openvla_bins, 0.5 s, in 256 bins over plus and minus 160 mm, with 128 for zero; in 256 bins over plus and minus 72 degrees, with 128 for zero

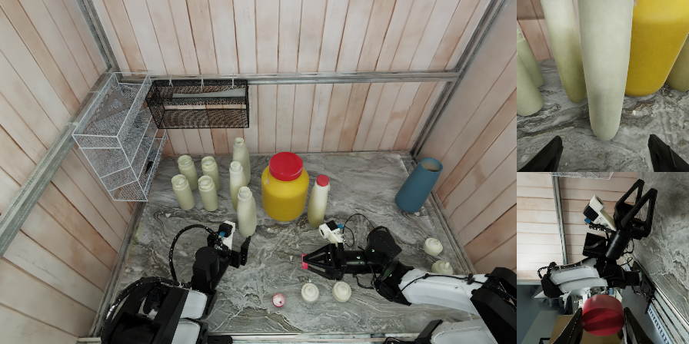R 129 236 746, -100 3 8, 8 63 77, 38. L -71 201 906, 38 -53 76, 92 27 -27, 82. Camera 911, -3 -66 -75

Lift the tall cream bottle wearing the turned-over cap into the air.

128 128 128 128 128 128 0 147 99 159 136 131 126 223
